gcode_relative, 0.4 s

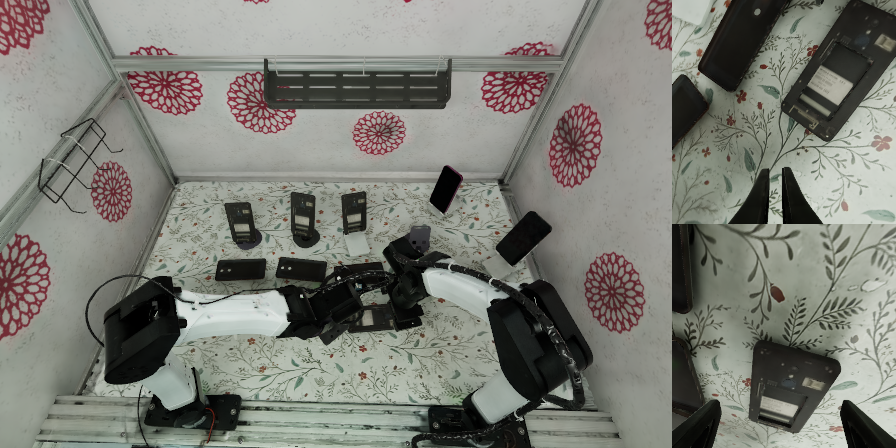R 249 -134 46, 11 20 -97, -93 -32 -17, 85. L 213 15 73, 48 -15 -86, -71 -65 -28, 10. Camera -148 -35 867, 63 5 -78, 6 -100 -2

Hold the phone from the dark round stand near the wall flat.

T1 G91 G1 X-9.0 Y-12.7 Z15.7 A7.0 B-20.0 C18.3 S86.4
T2 G91 G1 X-6.8 Y-9.4 Z-9.9 A7.3 B14.6 C-16.9 S8.7
